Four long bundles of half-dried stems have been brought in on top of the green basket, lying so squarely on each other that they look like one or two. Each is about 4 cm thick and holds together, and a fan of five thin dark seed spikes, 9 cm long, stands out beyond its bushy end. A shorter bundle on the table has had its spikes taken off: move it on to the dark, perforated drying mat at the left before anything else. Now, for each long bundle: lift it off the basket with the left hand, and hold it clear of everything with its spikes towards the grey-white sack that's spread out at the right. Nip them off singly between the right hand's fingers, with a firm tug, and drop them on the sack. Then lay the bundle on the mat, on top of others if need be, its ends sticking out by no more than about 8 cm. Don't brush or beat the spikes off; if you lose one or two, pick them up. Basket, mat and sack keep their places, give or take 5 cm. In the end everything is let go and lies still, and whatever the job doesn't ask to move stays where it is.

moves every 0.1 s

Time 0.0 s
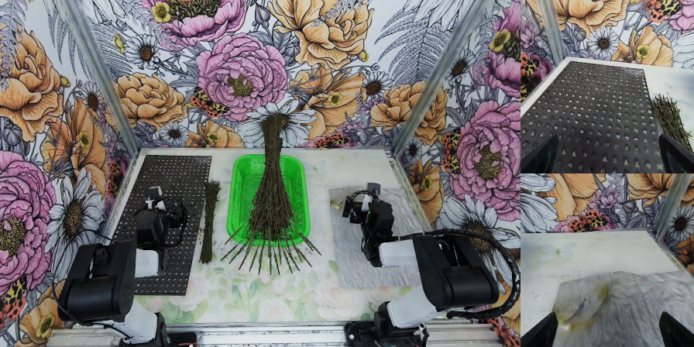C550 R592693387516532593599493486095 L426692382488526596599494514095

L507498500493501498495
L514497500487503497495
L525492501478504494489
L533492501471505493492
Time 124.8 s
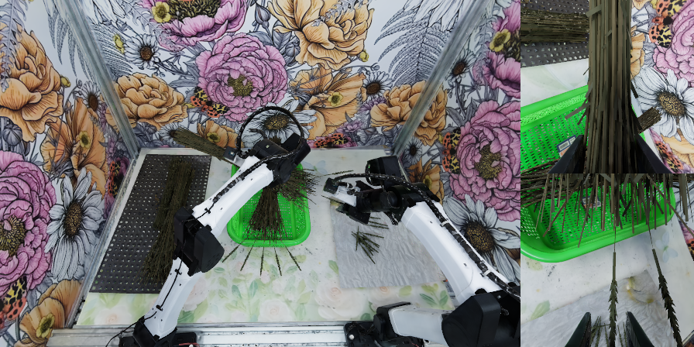C550 R560670365466581547537466586032 L493659392458563565536445576046

R489503509499505499500
R492502507499504499500
R496502505499504499500
R499502504499503499500
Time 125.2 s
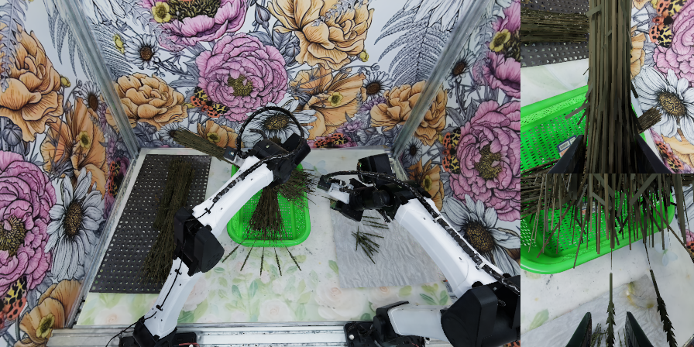C550 R557671367467581548539465585031 L493660392458563565536446576046

R501502502499503499500
R501502501499502499500
R501502500
R501502500
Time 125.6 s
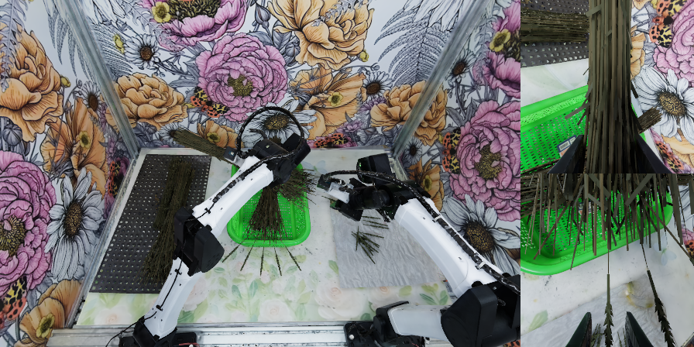C550 R557671368467581549540465585031 L493660392458563565536446576046

R501502500
R501502499
R501502499
R501501498
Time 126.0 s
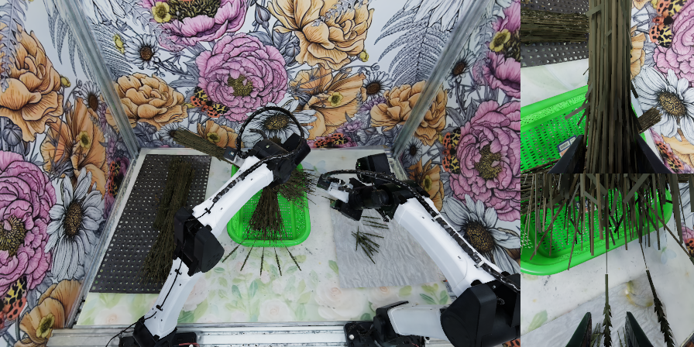C550 R557671368468581549541465585031 L493660392457563565536446576046

R500501498
R500501498
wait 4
R500501499499500500468
R500501499499500500468
R500500500499500500488
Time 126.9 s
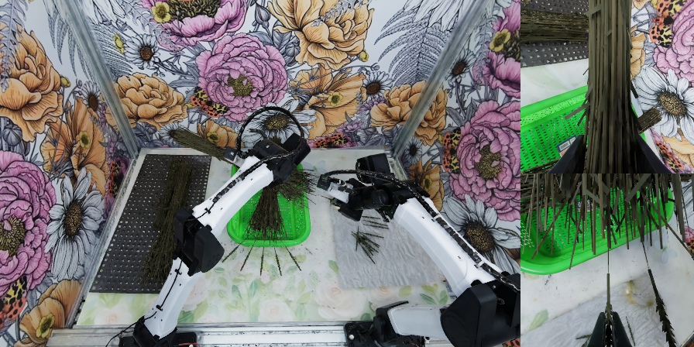C550 R557671368468582548540466585007 L493660392457563565536446576046

R500500500500500500493
R500500500500500500493
R500500500500500500493
R517501488
R534502476
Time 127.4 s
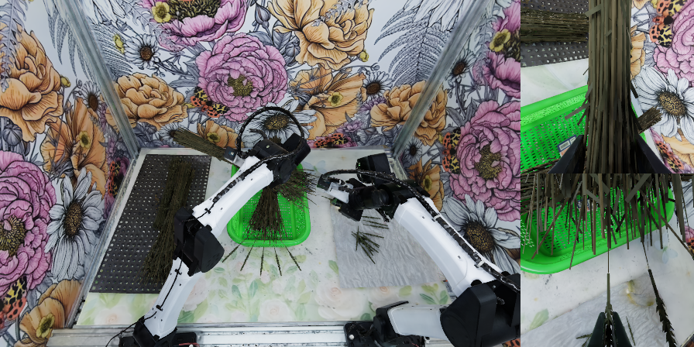C550 R558671367468581548540466585007 L494660392459563566536445576046

R550504463
R561508453 L493498502
R566525462496500496493 L480496506501496506490
R569542471493501494493 L465495509501493510490
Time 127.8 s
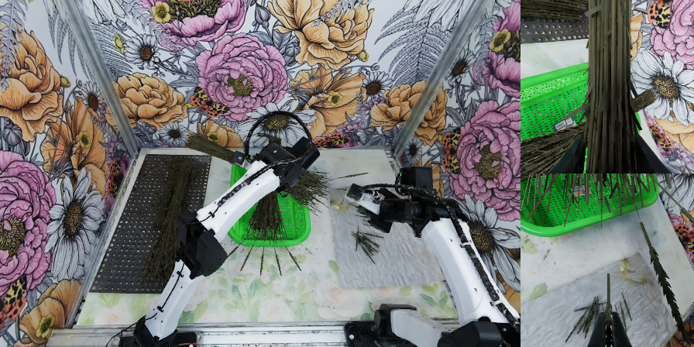C550 R578670359469579553545463581007 L498661391463565566535444575046

R550549485493498496493 L466495509500494509490
R526543496496491500493 L493496501501500504490
R508527501500490501531 L513495495501504500490
R502514503503492501531 L518495494501505497490
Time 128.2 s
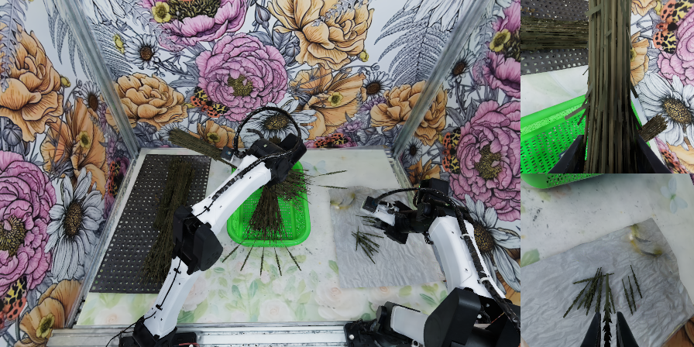C550 R589682357472584547544468584025 L491661392454562564536448577046

R494499507504491501523 L511495497502503496490
R489491511503490501500 L503495501502501496490
R482476523502485500500 L499495502501500496490
R475461532502480499500 L499495502501499497490
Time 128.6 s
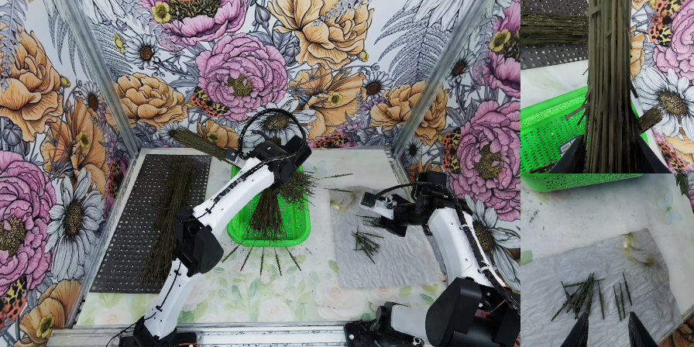C550 R587678363469583546535464587037 L493660392457562566538446575046

R470458534501478499500 L499498502
R469463528499479499500
R463480516496484500500 L500504500
R459493508495488501500 L501505499
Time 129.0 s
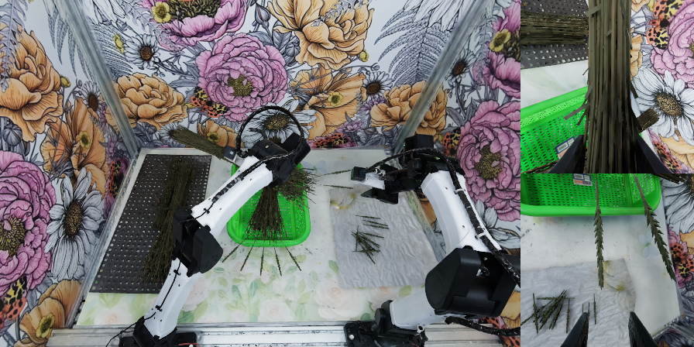C550 R577664376462582543515460590037 L493658392457562566537445575046

R459505501495493501496 L501504499
R464509502495498500500 L501504500
R473509504497502500495 L501503500
R478508508499503500500 L501503500
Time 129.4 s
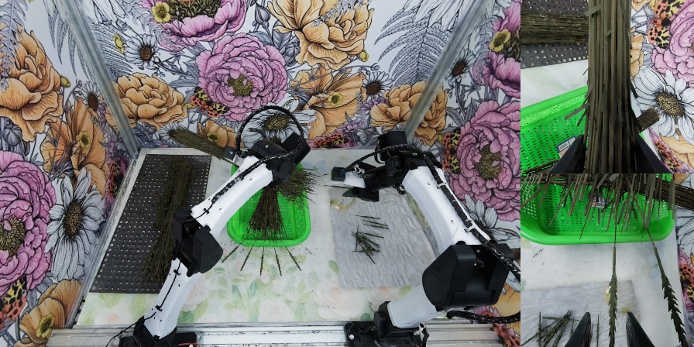C550 R564666376459583537510464593032 L493658392458562566536445575046

R485506509500504500500 L501503501
R488507508499503500500 L501504501
R494507506 L501504501
R498506504 L501505501
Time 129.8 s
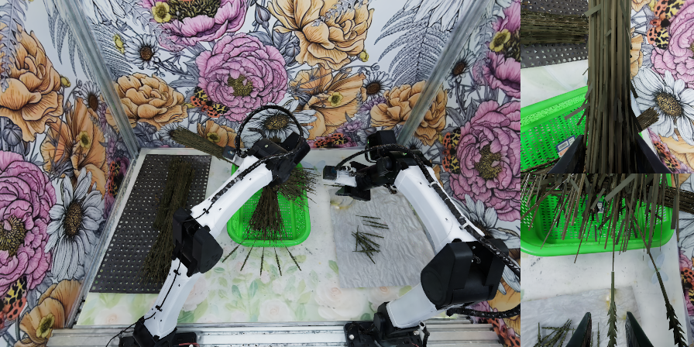C550 R560667377459584537511465593032 L493658392458562566536445575046

R501503503 L501505501
R500503503 L501505501
R500503502 L501505501
R500503502 L501503501
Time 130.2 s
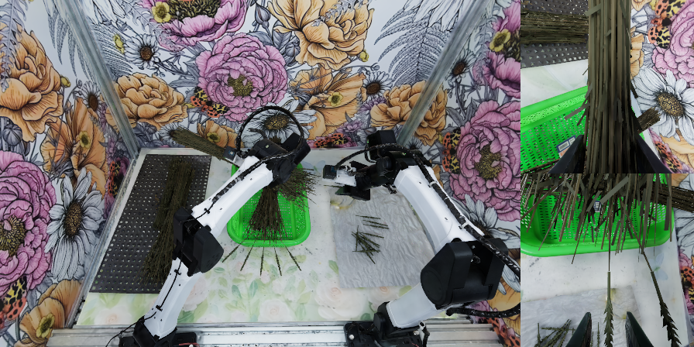C550 R560667377460584537512465593032 L493659392458562566536445575046

R500503502 L500502500
R500503501
R500504500
R500504499
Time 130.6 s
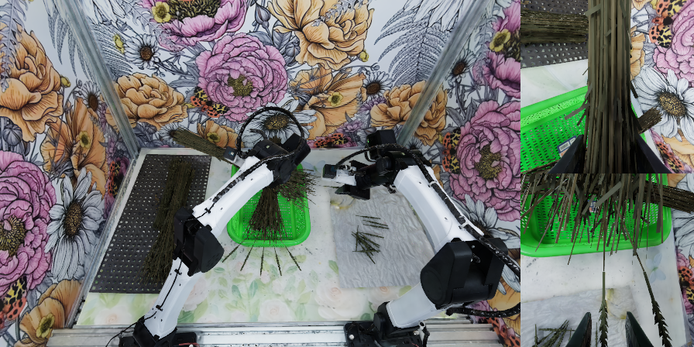C550 R560667378460583538512464592032 L493660392457562565536446576046

R500504498
R500503498
L500498500
L500497500
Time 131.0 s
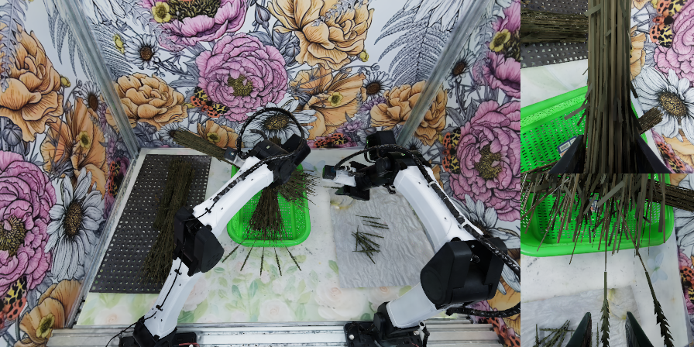C550 R560667378460584538512464593032 L493660392457562565536446576046

L500497500
L500497500
L500497500
L500497500
L500497500
L500497500
L500497500
L500498499
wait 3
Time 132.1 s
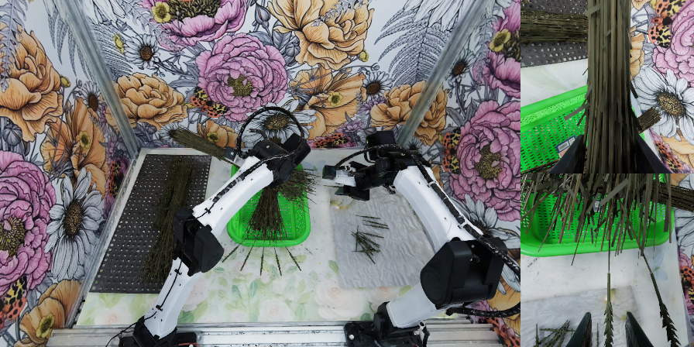C550 R560668378460584538512464593032 L493659392457562566536445575046

R500500500500500500468
R500500500500500500468
R500500500500500500488
R500500500500500500494
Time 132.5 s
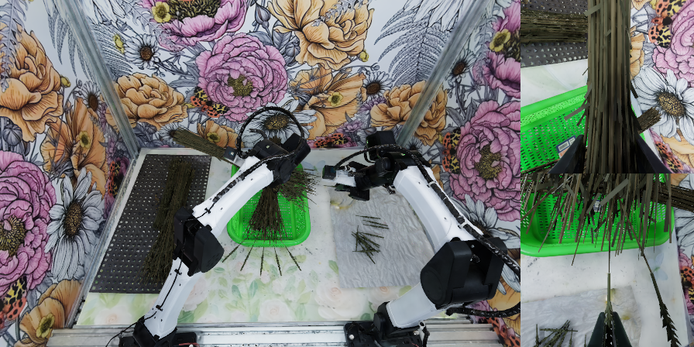C550 R560668378460584538512464593007 L493659392457562566536445575046

R500500500500500500494
R500500500500500500494
R519498490
R539497480
R557496469
R572495461 L495497502
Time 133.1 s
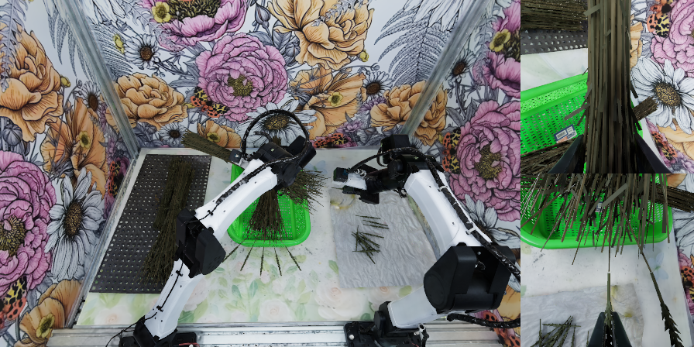C550 R567666374453580538513464592007 L500660390465564568536443573046

R570519462499501495494 L482496504500497504490
R565545466497502492494 L467495507499494508490
R540554475497498494494 L468495508500494508490
R518545487501493496494 L492493501501499503490
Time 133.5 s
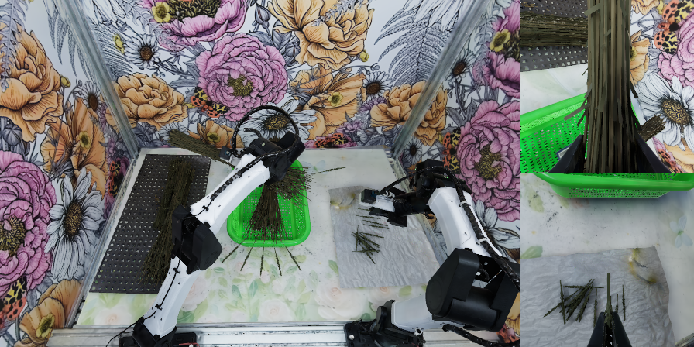C550 R586678364459584535518470594007 L489661393455563563533446577046

R510522500506494497532 L512495495501504500490
R508508505507496498532 L516497495501505498490
R503493512506495498523 L511497498501503498490
R498486516504494499500 L503497502501501497490
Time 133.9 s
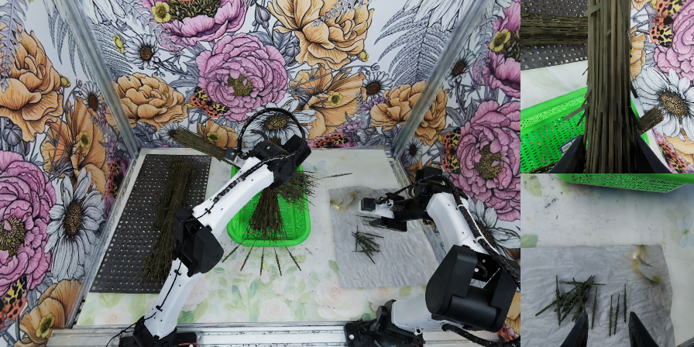C550 R588684364460584536512466593038 L493660391457562565538447576046

R492471529503490499500 L500499503
R486458540503486499500 L500499503
R482451543502483498500 L499500502
R481452539500482499500
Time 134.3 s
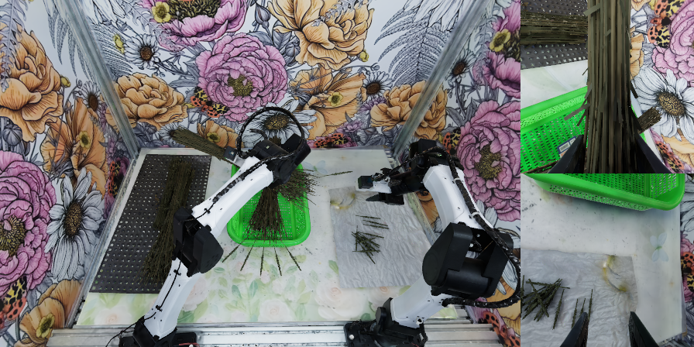C550 R584671380457583536499460592038 L493659392457562566537445575046

R480459530497483499500
R479464524496484499500 L501503500
R470479509495487500500 L502504499
R463491498494491500500 L501504499
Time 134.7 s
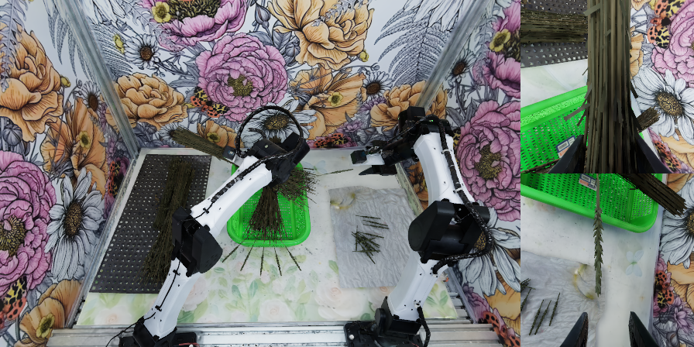C550 R576661392454583531484458589038 L493659392458562566536445575046

R462502489494495500495 L501503499
R466505491495498500495 L500503500
R474506495497501500495
R480505497
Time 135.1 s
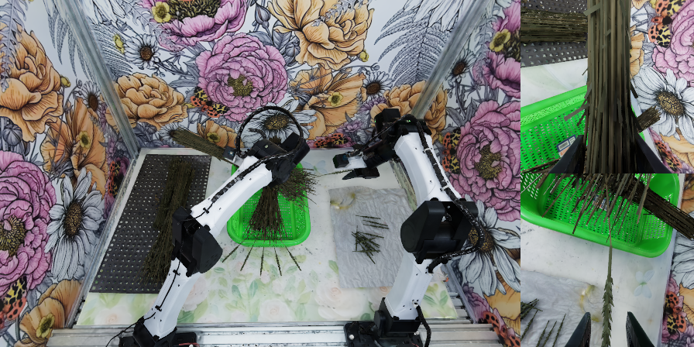C550 R564665389452585522479465591032 L493659392458563566536445575045

R485499499502503500500
R489494499503502500500
R495489500504502500500
R499487499504502500500
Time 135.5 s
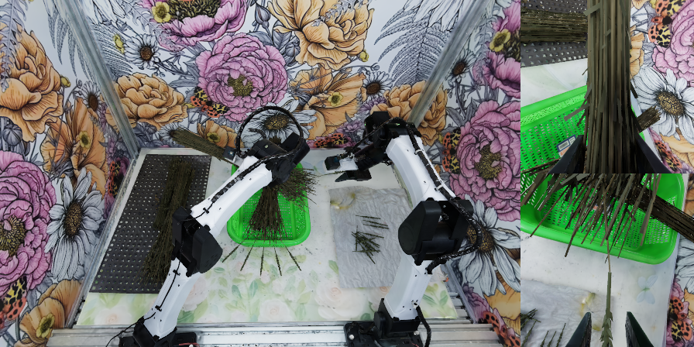C550 R560667389453585522480466592032 L493659392458563566536445575045

R501488498503502500500
R501488497503501500500
R500489497503500500500
R500489497503500500500
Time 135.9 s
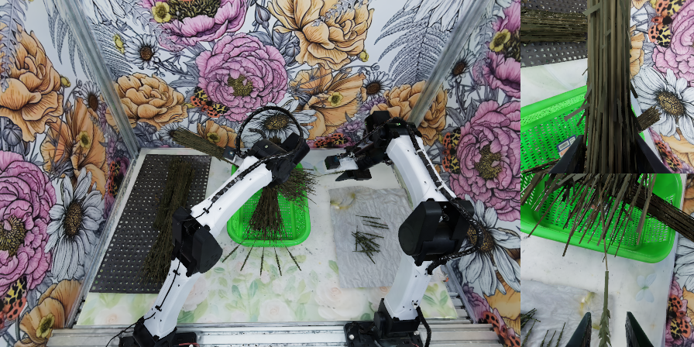C550 R560666389453585523481465592032 L493659392458563566536445575045

R500490497
R500494498
R500498499
hold
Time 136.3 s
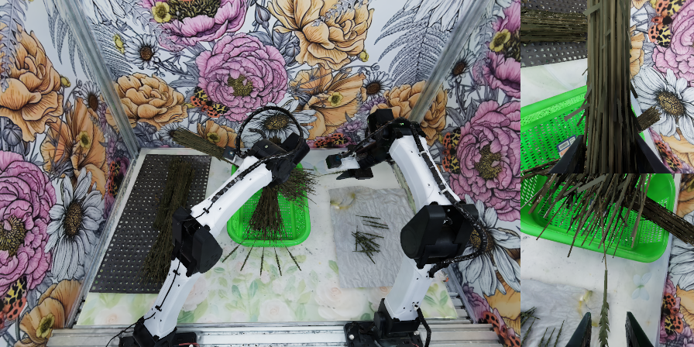C550 R560663389453585525481462591032 L493659392458563566536445575045

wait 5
R500498497500501500500
R499494493501502499500
R499494493501502499492
R500493495501502500492
R501494499
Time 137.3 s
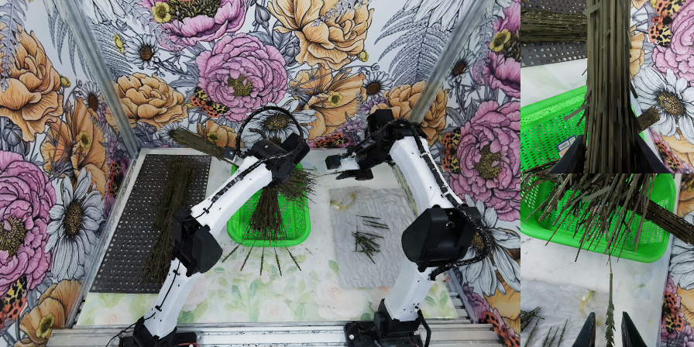C550 R560662387454585526482463591024 L493659392458563566536445575045

R501498500
R501498500
R501498500
R501498500501500500475
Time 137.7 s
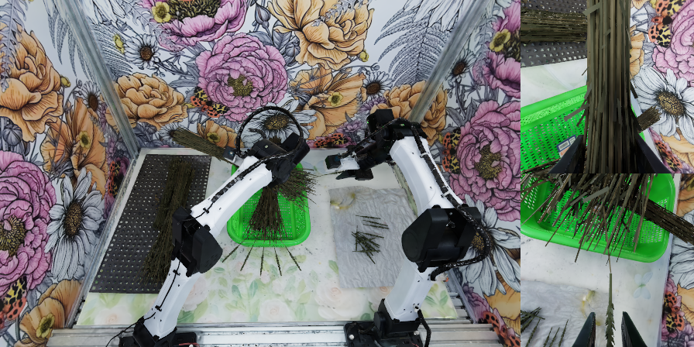C550 R560662387454585526482463591016 L493659392458563566536445575045

R501498500501500500475
R501499500501500500492
R501499500501500500493
R501499500501500500493
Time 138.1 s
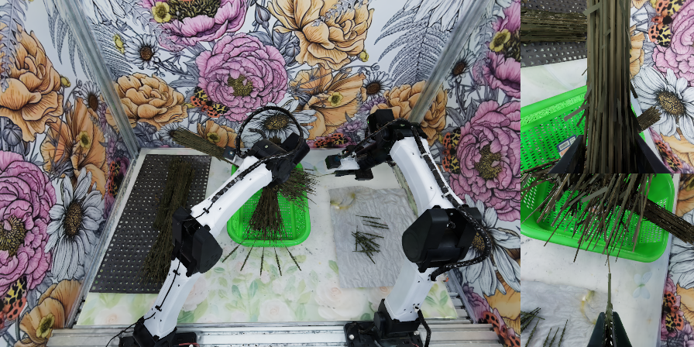C550 R560662387454585526483462591007 L493659392458563566536445575045

R501499500500500500493
R518496492
R536492485
R555490477
R568491471 L494500500500498503490
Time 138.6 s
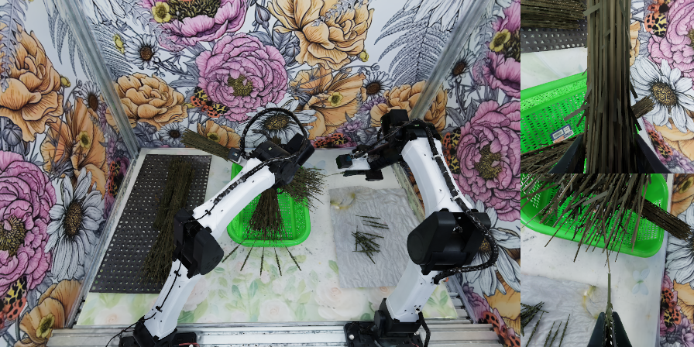C550 R567659384450582527484460590007 L500659392466564569536441572045

R567512472499502496493 L482500501499496506490
R565534474499506494493 L469500503498493509490
R551556481498509493493 L463498506498492510490
R525564493501507496493 L484497502501496505490
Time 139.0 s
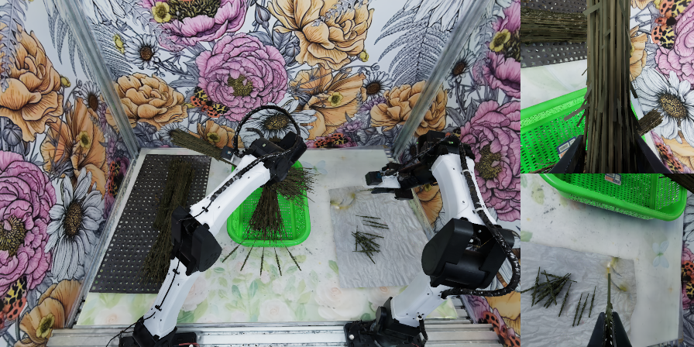C550 R586669374455585528492465593007 L490660393457563564535446577045

R511556505503505497493 L504498498
R512545511505506497493 L512498497
R511524515506505498531 L510499498
R509513512505504499532 L505500501
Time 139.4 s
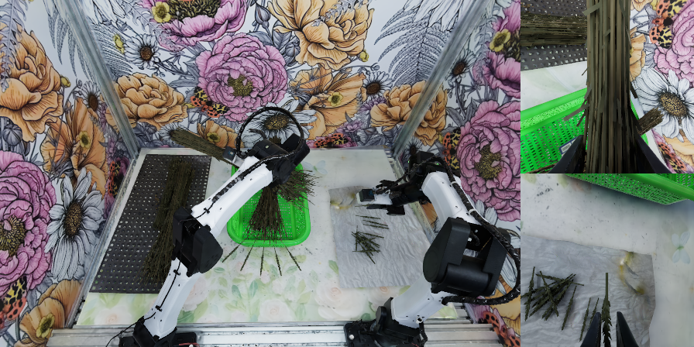C550 R588684373458585530495464593026 L492659391457562565537446576045

R503499510504502499523 L501500502
R497492506 L501500503
R487480503 L501500502
R479468503
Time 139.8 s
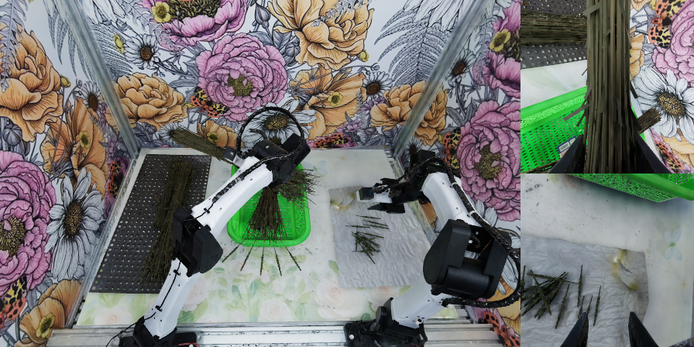C550 R587681375459585534496461592037 L493659392457562566537445575045

R471457504
R469452501
R473460498496503501500
R477467496495503501500
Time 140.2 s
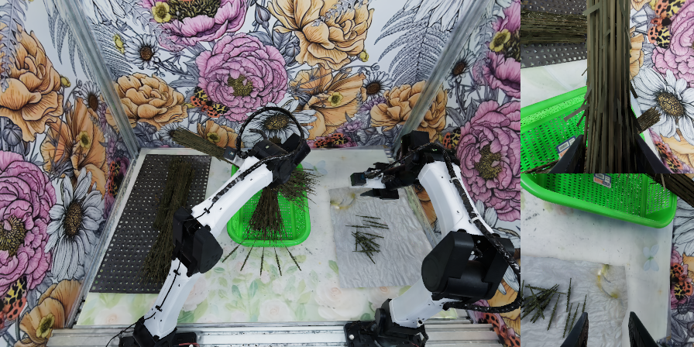C550 R577666377459583537494457590037 L493659392457562566536445575045

R487483495494503501500
R494494496495503501500
R499501497495503501500
R499502499496502500500
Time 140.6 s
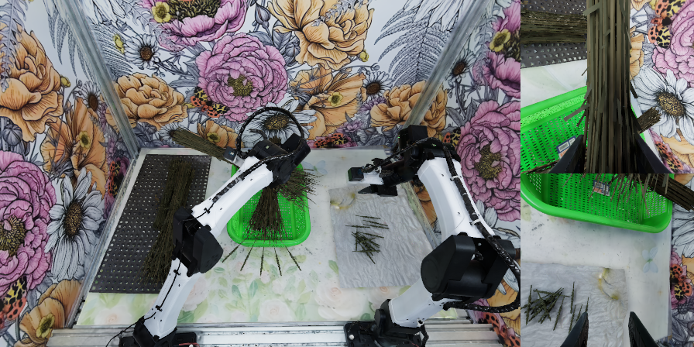C550 R575662376459584535496460591037 L493659392457562566536445575045

hold
hold
R499501502
R499501503
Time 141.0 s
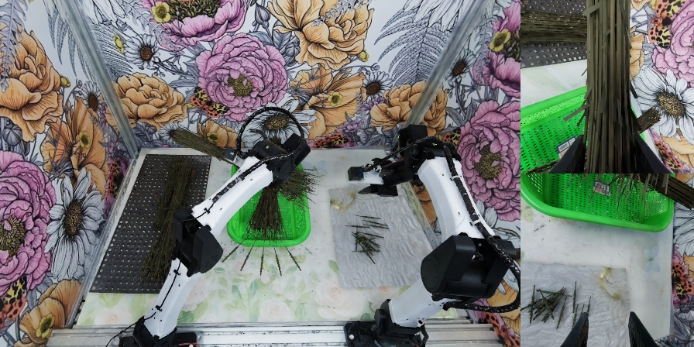C550 R575662375459584535497461592037 L493659392457562566536445575045

R499503502
R499503502
R500503501
hold
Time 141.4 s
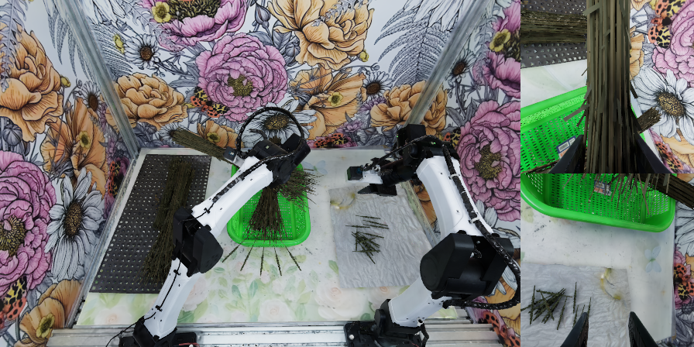C550 R575663376459585534497462592037 L493659392457562566536445575045

hold
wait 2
R501500499500503500500 L488499499497504500490
R503500498500506501500 L476499498495509501490
R505501496500512501500 L458495497492515501490
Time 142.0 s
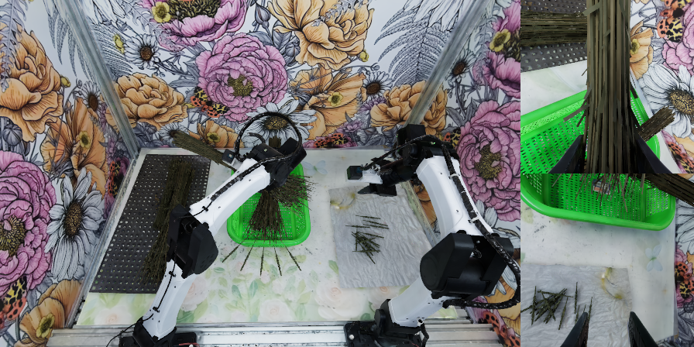C550 R575663376460585533499463593037 L491664391457564563540450577045

R506501493501516501500 L446477499494520498490
R508499492502520501500 L444469502495524496490
R509496493503523501500 L448472502495527497490
R510496495503525501500 L452486503493531499490
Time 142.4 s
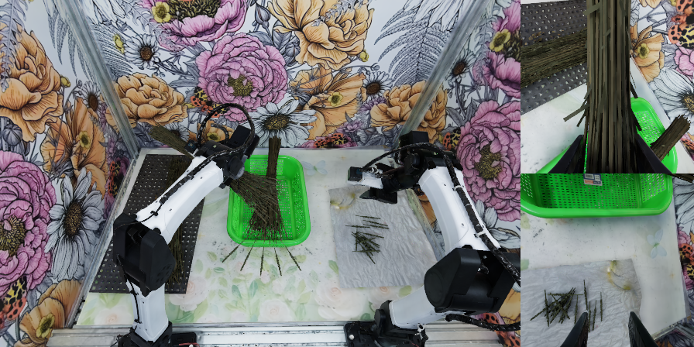C550 R577664373465585538515465592037 L469660390466571562550458576045

R510498495503526502500 L455498503492533501490
R511498496503526502500 L454505504492534502490
R511498496503526502500 L455505504494535502490
R511497497503526501500 L455508505497536503490
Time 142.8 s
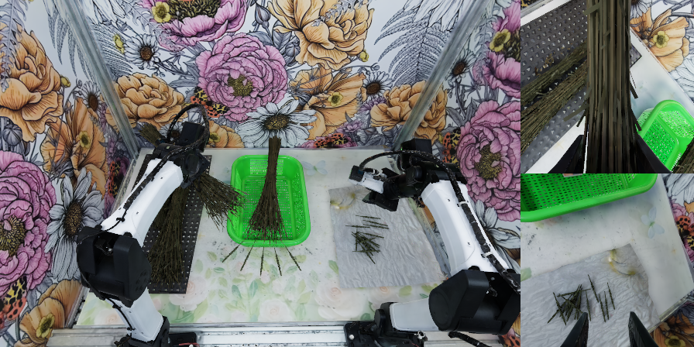C550 R580664370475585546539466585037 L446666390480581556569471566045

R511498497503527501500 L455510506499537503490
R511499497504527501500 L457515508501537504490
R512499497504527501500 L458516511502537504490
R513498497504527501500 L459519512503537505490
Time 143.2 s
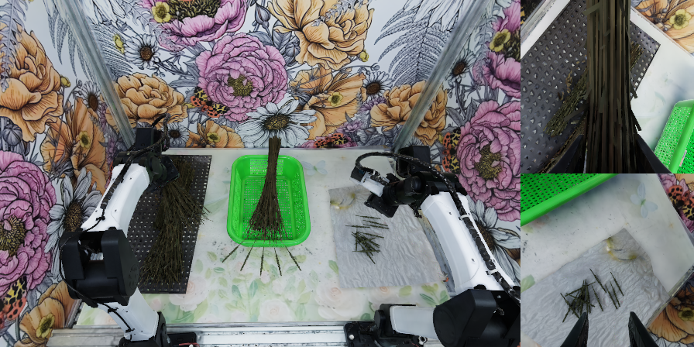C550 R582665367485586549557467575037 L428673390491584553583476551045

R513497498504528501500 L458524514503537506490
R513497497504528501500 L456532514502536506490
R513497496504528501500 L456534513501536506490
R514498496505528501500 L457529514503535506490
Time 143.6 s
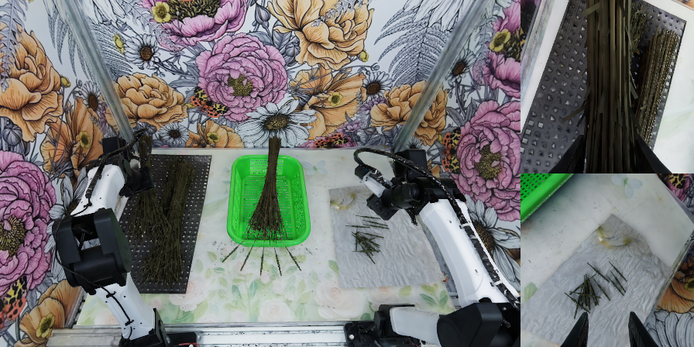C550 R585665364499586551575467557037 L408687391502588548595483526045

R515498495505528501500 L458520516505534506490
R515499494504528501500 L471513511505529504490
R514498494504528501500 L484512507503524502490
R514500492503528501500 L501520502503517500490
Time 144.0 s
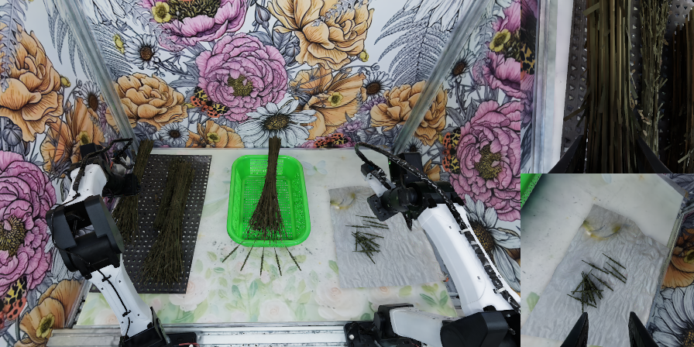C550 R588665362510585551587468537037 L395696393508589546599488506045

R514500491503528501500 L509527502503511498490
R515500489503528501500 L511532502504508498490
R515500489503528501500 L509534505504506498490
R515500489503527501500 L506530508506505498490
